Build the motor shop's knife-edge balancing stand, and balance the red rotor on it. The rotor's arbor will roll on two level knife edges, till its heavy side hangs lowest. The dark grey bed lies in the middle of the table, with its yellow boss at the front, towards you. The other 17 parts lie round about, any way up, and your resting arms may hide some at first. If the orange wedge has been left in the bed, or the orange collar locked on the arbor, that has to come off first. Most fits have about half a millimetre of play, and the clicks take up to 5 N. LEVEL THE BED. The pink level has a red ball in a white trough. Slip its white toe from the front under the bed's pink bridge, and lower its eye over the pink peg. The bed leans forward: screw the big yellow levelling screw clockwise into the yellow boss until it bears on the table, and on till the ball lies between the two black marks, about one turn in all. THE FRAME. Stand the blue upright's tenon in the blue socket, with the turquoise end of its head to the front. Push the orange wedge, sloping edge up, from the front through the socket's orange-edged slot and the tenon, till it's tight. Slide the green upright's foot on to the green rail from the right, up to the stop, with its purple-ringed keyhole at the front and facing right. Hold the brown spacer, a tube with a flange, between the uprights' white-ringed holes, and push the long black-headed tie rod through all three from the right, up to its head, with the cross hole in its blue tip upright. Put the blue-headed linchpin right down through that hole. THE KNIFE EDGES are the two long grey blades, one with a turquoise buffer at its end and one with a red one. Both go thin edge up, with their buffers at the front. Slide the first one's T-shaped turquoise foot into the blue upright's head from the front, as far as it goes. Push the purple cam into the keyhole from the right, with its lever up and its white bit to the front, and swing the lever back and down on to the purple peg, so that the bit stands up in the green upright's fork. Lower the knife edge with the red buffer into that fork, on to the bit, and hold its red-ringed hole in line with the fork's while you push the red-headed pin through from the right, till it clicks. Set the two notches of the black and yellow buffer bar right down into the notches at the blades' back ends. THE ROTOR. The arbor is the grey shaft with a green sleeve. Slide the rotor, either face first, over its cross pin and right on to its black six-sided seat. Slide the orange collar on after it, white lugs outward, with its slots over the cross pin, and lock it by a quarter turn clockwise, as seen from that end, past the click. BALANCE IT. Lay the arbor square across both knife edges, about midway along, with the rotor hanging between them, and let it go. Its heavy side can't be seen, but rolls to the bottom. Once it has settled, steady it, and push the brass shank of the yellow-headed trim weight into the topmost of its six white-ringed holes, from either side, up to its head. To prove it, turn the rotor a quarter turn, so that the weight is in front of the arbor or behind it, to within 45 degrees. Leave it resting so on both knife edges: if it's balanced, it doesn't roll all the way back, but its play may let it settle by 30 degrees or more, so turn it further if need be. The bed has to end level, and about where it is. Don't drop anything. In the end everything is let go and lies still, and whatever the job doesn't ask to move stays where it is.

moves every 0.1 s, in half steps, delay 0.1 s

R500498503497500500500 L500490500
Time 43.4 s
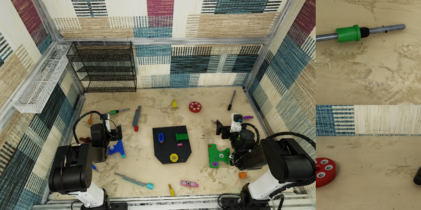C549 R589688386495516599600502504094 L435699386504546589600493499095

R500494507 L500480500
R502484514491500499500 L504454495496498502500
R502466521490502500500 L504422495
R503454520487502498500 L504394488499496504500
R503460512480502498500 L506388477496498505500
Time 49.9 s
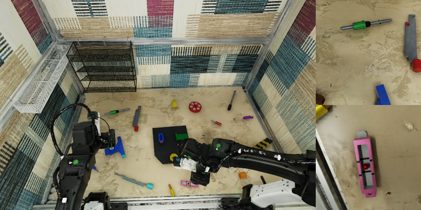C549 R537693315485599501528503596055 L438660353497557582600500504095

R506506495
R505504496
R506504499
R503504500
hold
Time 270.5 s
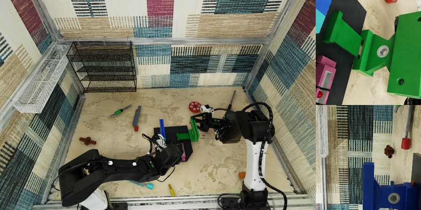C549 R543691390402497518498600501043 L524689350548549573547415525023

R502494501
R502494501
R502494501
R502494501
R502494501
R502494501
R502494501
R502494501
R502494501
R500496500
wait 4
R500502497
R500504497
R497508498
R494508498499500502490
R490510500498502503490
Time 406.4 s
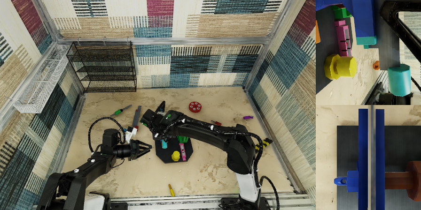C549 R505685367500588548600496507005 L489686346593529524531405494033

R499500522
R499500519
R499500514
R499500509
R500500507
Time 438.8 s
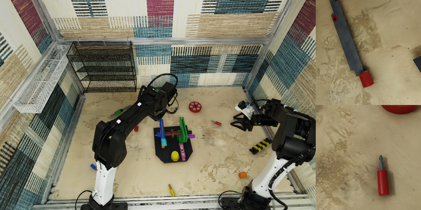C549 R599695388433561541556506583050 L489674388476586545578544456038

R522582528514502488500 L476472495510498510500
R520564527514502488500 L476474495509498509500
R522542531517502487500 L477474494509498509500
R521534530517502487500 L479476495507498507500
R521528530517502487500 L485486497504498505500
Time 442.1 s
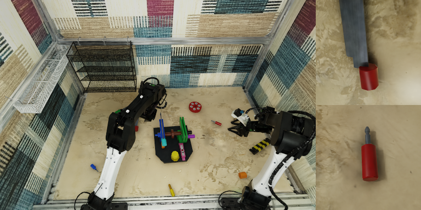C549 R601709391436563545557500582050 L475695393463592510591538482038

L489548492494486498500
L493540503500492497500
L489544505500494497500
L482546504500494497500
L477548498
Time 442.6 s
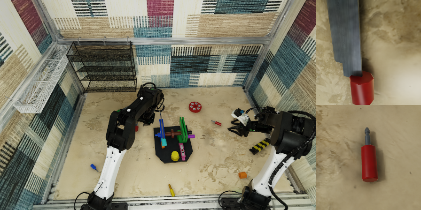C549 R601709391436563545557500582050 L473704392463593504592538486038

L476546495498496499500
L481534496498498499500
L484522501
L487512501501498498500
L487506498
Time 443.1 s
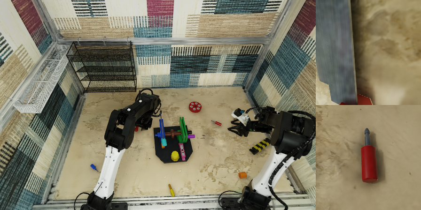C549 R601709391436562545557500582050 L469714391462592501591538486038

L491498499
L491498499
L491498496
L491498496
L491498496
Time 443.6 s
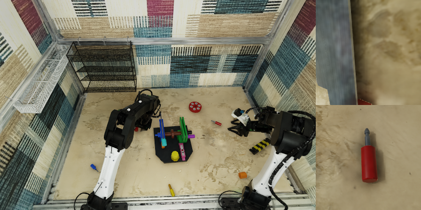C549 R601709391436562545557500582050 L469714391462592501591538486038

L490498497
L491498496
L492498497
L492498497
L494498498
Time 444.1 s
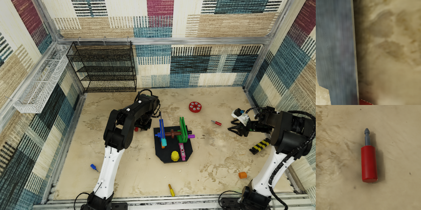C549 R601709391436562545557500582050 L468714391462593502592538487038

L497498498
L498498496
L500498497
L500498497
L500498497
L500498497
L500498497
L500498497
L500498497
L500498497
L500498497497500500471
L500498497497500500471
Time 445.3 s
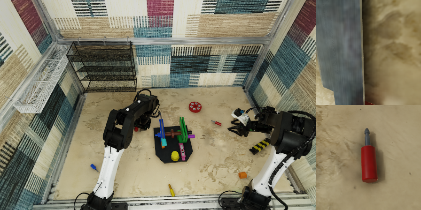C549 R601709391436562545557500582050 L467714391462593501592538488032

L503498500498500499485
L502498501498500499487
L502498501498500499487
L503498500498500499487
hold
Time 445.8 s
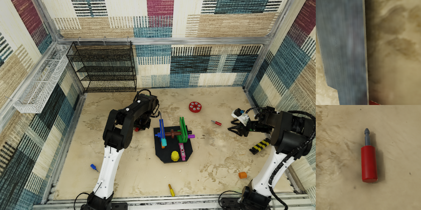C549 R601709391436562545557500582050 L467714390462593500592538487023

L503500502
L502502504
L504502505
L503502507
L501502506
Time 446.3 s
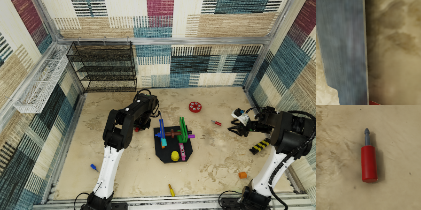C549 R601709391436562545557500582050 L467714390463593499592537487023

L501504506
L499504504
L499504504
L499504504
L499504504
L499504504
L500502503
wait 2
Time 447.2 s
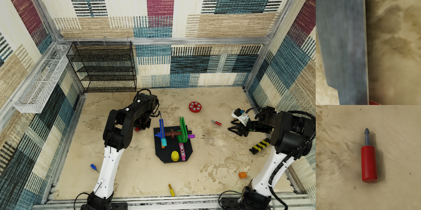C549 R601709391436562545557500582050 L468714390463593500592537487023

hold
R499500502502498501500 L497498500
R498500503504498505500 L496496502
R494498505504496508500 L496492502
R491500506506494512500 L497490500
R488502506508492513500 L496484499
R485500507508492516500 L495478496
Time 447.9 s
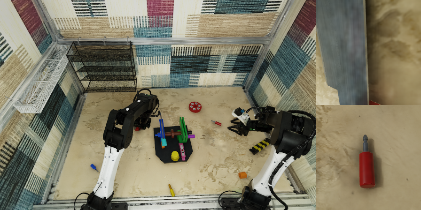C549 R600708392433559545556500583050 L468714391463593500592537487023

R488502506509494514500 L495474496
R490500507509494511500 L495472496
R491502509509496509500 L494472495
R491504509507496507500 L494470495
R490508510505498504500 L494472495
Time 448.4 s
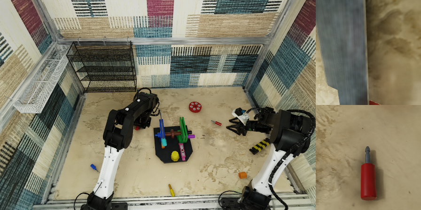C549 R599708393428553546554500584050 L468712391463593500592537487023

R487510511 L495472496
R485512514 L496472499
R482514514502500501500 L495474496
R475520514 L495476496
R469522512 L495480496
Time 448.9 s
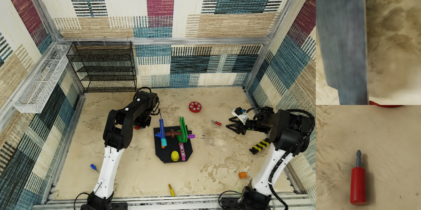C549 R599708396429551548555498584050 L468711391463593500592537487023

R467526508 L495480496
R466532505 L496480499
R468532504 L497480498
R468532504496498502500 L496482499
R470532503 L496484499
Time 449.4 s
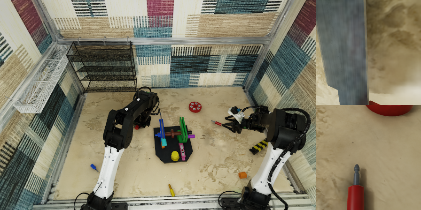C549 R594710399428550548554497584050 L468710391463593499592537487023

R473530503 L496486499
R476528500 L499488502
R475528497493498500500 L500488503
R478528496493500500500 L500488503
R481528496494500498500 L500488503
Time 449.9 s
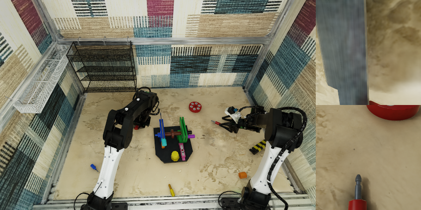C549 R591712400427549548554498584050 L467710390462593499592537487023

R485524497 L500490503
R487524493 L502494501
R489526492494500498500
R489526492494500498500
R489526492494498498500
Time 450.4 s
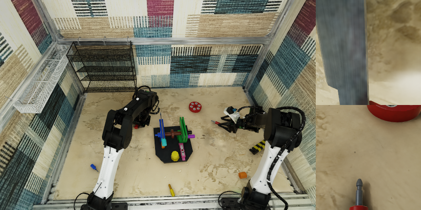C549 R590712401427549548554499584050 L467708391463593500592537487023

R489524492495498496500
R489522492495498496500
R490518493
R496514495
R501510498
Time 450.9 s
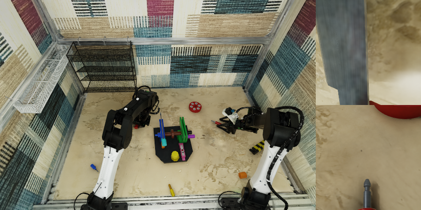C549 R588714400426549546553501585050 L467708391463593500592537487023

R503506500
hold
hold
R500500500500500500460
R500498500500500500460
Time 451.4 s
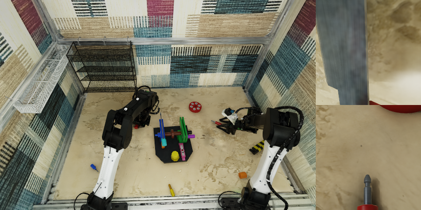C549 R588715400427551546553500585041 L467708391463593500592537487023

R500500500500500500474
R500500500500500500491
R500498500500500500492
R500500500500500500492
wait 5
R497494500 L510490507505498496490
R496488499 L518476513510498490490
R492474497499498502490 L542442528521496478490
R490458493 L563408543530494465490
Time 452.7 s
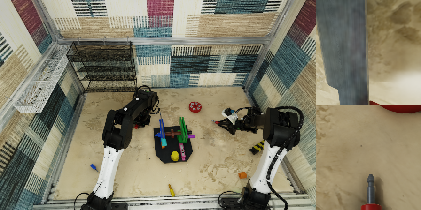C549 R588715400427551546553500585014 L467708391463593501592537487023

R472434475494494508490 L587370550539492452490
R456412458491490513490 L599348547544492446490
R436390434486486519490 L615356526539492439490
R423382415484484526490 L623374510532492435490
R414382396479482532490 L637404488521492429490
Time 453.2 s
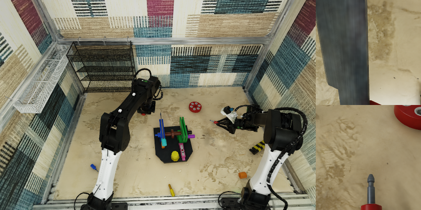C549 R582707394424551539550507586014 L481686399487597522599514497023

R411384387474482536490 L649422474516494423490
R417388383473482537490 L656430457510496418490
R422390382473484537490 L657432446505498415490
R430398388475486534490 L656424440503502414490
R438402394478486531490 L652418437502504412490
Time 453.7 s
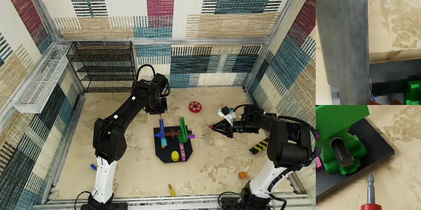C549 R568690375414544524538525589014 L503675389522594527597477502023

R448416411483488527490 L647410433502510412490
R457428422485492524490 L646402430504514412490
R467444439489494522490 L635416425503520414490
R477450454493496520490 L626432418501524417490
R484458471496498516490 L599468406495526428490
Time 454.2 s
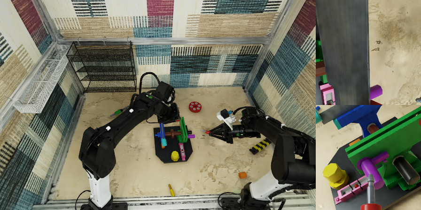C549 R560680361409538516530534589014 L523668372558578522580440501023

R486464478497498515490 L578494399493528438490
R488468482498498513490 L556504412495524449490
R491468486499498512490 L543500430498522459490
R492470487499500512490 L540476465506516465490
R491470489499500512490 L538462488511514468490
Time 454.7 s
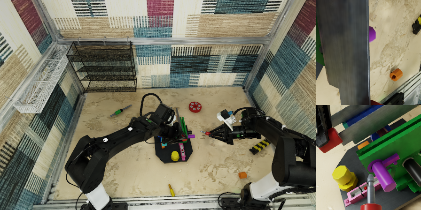C549 R559679359408537514528537589014 L529679353573567508567426504023

R493470490502500511490 L537458497513512472490
R494474491500500510490 L531466498510512475490
R495484494500500507490 L526474494508510479490
R497494498 L526478492507510480490
L525476493506510482490
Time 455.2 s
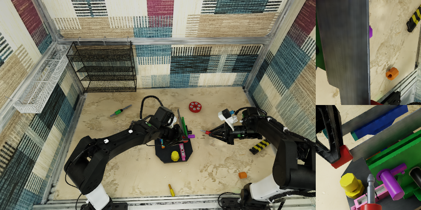C549 R558675358407533514527537589014 L530680352576564509564423503023

L526470494507512480490
L528468495507512480490
L528468495507512480490
L526468494507512483490
L526470494507510483490
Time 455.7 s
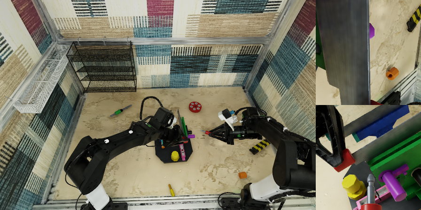C549 R558675358406532514526538589014 L530681352577564508564423502023

L524470495507510483490
L522472496506510485490
L517478497505508486490
L517478497504508488490
L517478497504508488490
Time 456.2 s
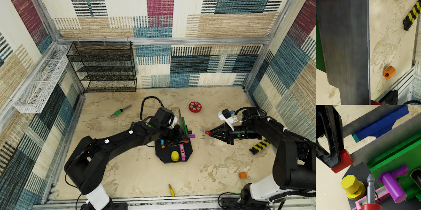C549 R558675358406532514526537589014 L531680352578562508562422501023

L517478497505508489490
L517480497505508489490
L516480499505508489490
L514484498506506492490
hold
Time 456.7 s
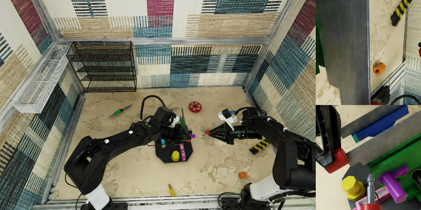C549 R558675358406532514526537589014 L534676351583555505555417497023

L486520509496492512490
L479526512495488514490
L479524512495488514490
L481524509495490514490
L485520507496492512490
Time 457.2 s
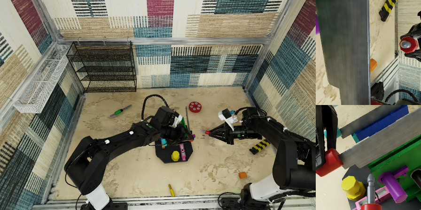C549 R558675358406532514526537589014 L536675350584553504553416494023

L489514505496494509490
L494506505499496504490
L496500505
L499496504
L500496503
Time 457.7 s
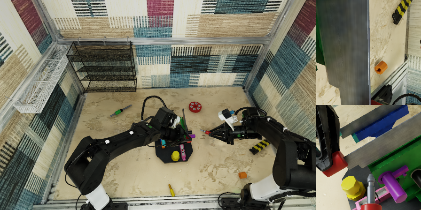C549 R558675358406532514526537589014 L534677351581558506558419497023

L502496501
L502496501
L502496501
L502498501502498497490
L503500502504496495490
L503504502506494492490
L502510501509490491490
L500514497506492495490
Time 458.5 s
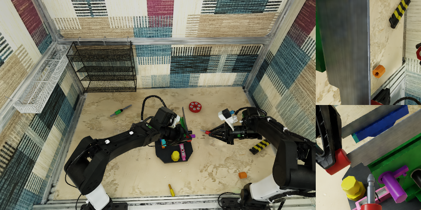C549 R558675358406532514526537589014 L534678352582556508557418497023

L501508498505494494490
L503500500504496495490
L504502495
L502502494
L500502493
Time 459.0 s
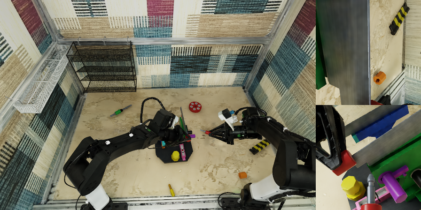C549 R558675358406532514526537589014 L534679353583555512555417497023

L501504491
L501504491
L501502491
L500498493
L501498496
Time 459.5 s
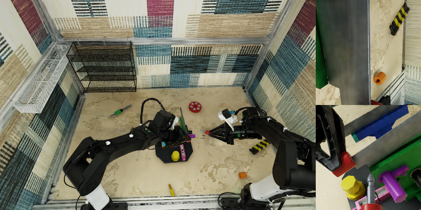C549 R558675358406532514527537589014 L534680352583554513555417497023

hold
hold
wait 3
L500502497
L501502496
L502500494
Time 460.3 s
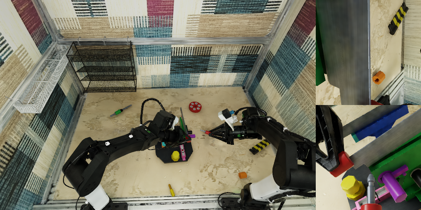C549 R558675358406532514527537589014 L534679352583554513555416497023

L502498494
L501498496
hold
hold
hold
